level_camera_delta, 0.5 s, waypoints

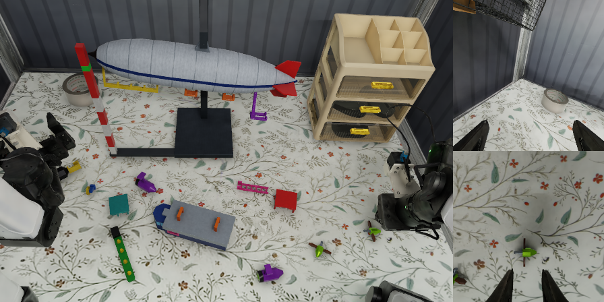R 363 615 336, 2 93 36, 100 -3 1, 27. L -384 544 484, -47 -3 88, 87 -19 46, 88. Camera 696, 4 78 63, 100 -5 0

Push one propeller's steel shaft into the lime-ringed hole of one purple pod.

R494520468486501503501 L500500500
